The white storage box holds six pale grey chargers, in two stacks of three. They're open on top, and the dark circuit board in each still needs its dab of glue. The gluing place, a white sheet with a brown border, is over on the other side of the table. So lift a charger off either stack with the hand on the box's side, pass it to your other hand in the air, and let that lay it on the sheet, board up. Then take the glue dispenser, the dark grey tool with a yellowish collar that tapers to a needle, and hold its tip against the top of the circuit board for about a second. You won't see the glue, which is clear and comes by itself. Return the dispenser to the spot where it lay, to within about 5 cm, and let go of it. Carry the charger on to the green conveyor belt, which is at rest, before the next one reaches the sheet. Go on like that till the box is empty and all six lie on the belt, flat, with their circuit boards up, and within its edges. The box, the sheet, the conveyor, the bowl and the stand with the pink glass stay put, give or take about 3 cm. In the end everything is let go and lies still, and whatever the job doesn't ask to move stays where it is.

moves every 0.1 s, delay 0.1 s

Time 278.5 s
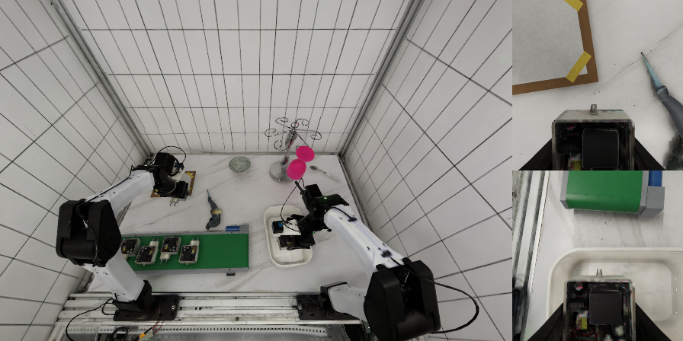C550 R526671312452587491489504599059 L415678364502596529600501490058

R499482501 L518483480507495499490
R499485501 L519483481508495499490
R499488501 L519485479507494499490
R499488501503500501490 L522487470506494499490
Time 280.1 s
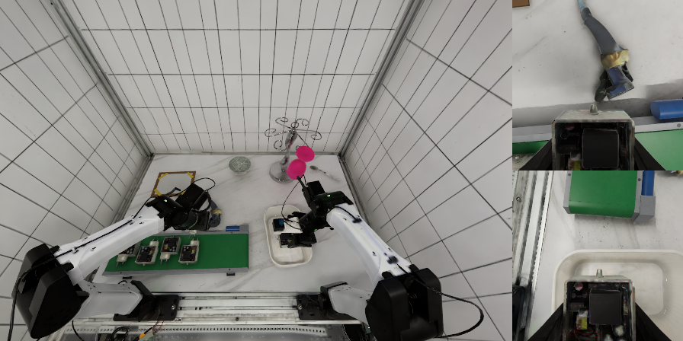C550 R526666312451587493489502599059 L444672328500594533600502494058

L512493474504493499490
L509495476504492499490
L507496478504491499490
L509497477504492499490
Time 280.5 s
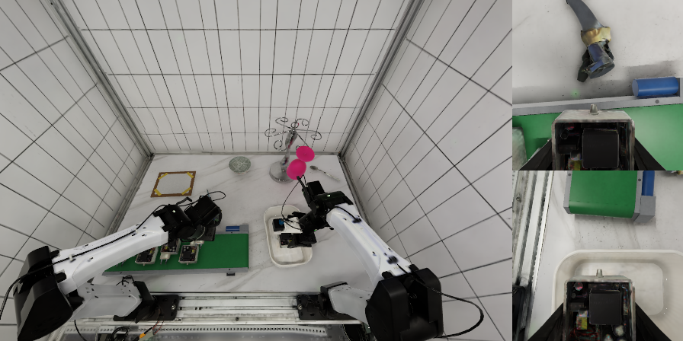C550 R526666312451587493489502599059 L452671319499594533600503496058

L508497480504493498490
L502502487504492499490
L499505493504493499490
L497508495503494499490
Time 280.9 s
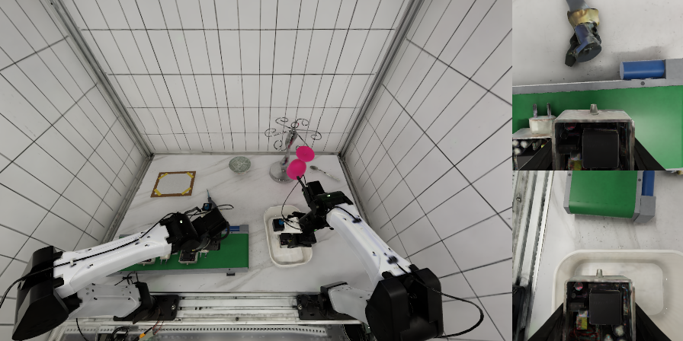C550 R526666312451587493489502599059 L456672312499594534600502498058

L498508497503495499490
L499506499504496499490
L499506501504496499490
L498508503504497499490
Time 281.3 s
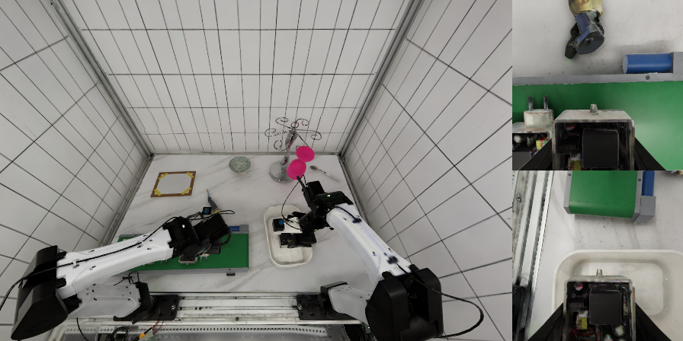C550 R526666312451587493489502599059 L456674310498594533600502500058

L497509503504497500490
L497508503504497500490
L498505504504498499490
L498502504503498499490
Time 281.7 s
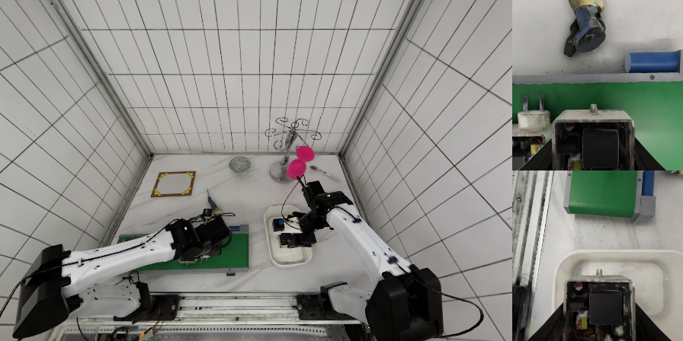C550 R526666312451587493489502599059 L456677310497594533600503501058

L498501504503498499490
L497500503503498499490
L498500503503498499490
L497500503503498500490
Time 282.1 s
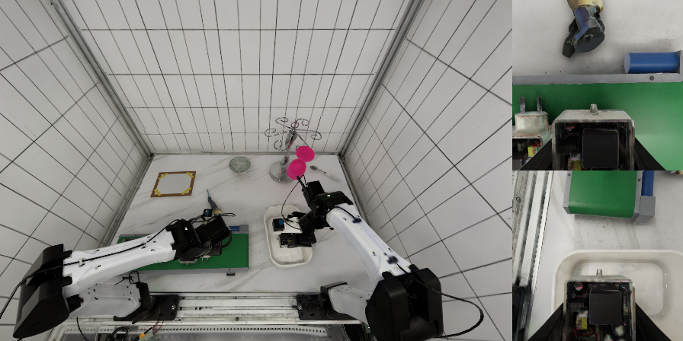C550 R526666312451587493489502599059 L457677310498594534600502501058

L497500502503498500490
L498499502
L499498502
L500497501
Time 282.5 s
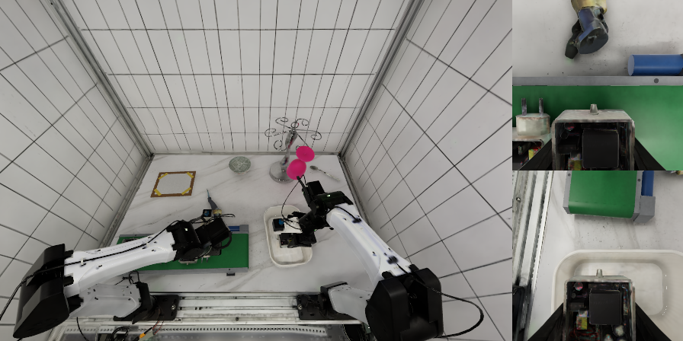C550 R526666312451587493489502599059 L456678311496594535600503502058

L500497501
L500498500
hold
hold
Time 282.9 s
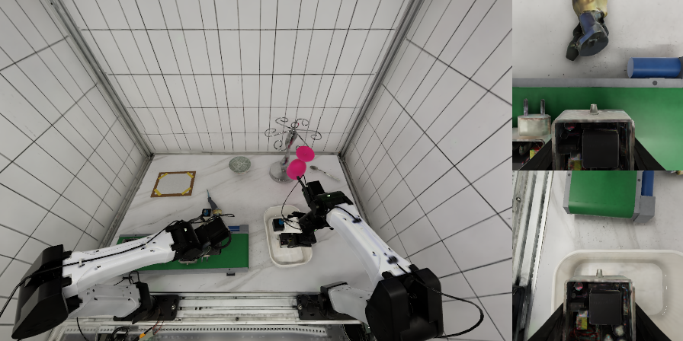C550 R526666312451587493489502599059 L456677311497593536600502503058

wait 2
L500505500
L500511502
L500513502
L501513502
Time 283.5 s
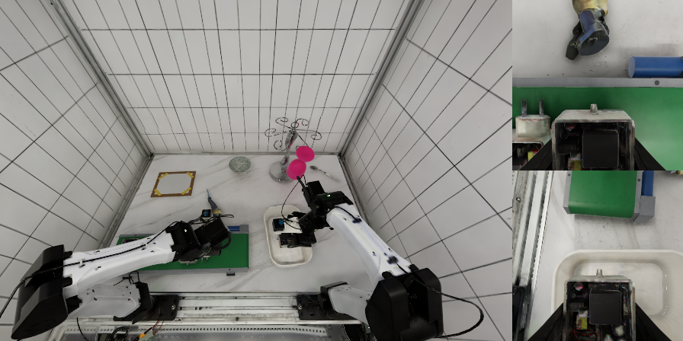C550 R526666312451587493489502599059 L455679311497593536600502503058

L502512502
L502511502
L502509502
L501507501
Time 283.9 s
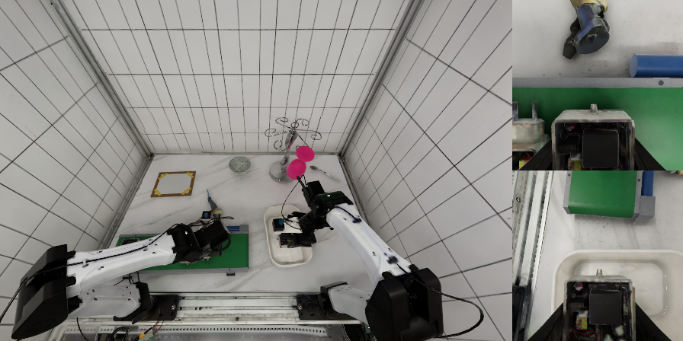C550 R526666312451587493489502599059 L456681311498593537600501503058

L500506501
L500506501
L499505500
L499505500
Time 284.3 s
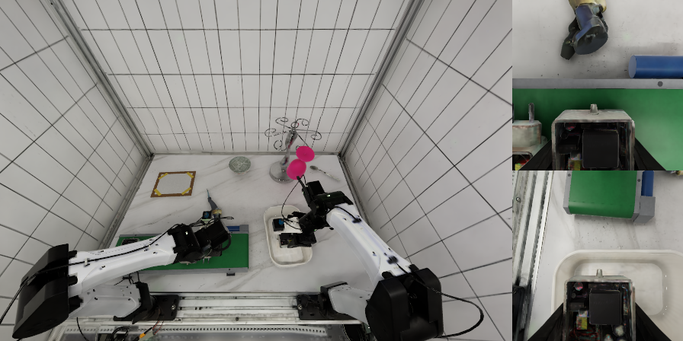C550 R526666312451587493489502599059 L456681311498593537600500503058

L499504500499501501516
L499503500499501501516
L500502500499501501512
L499502500
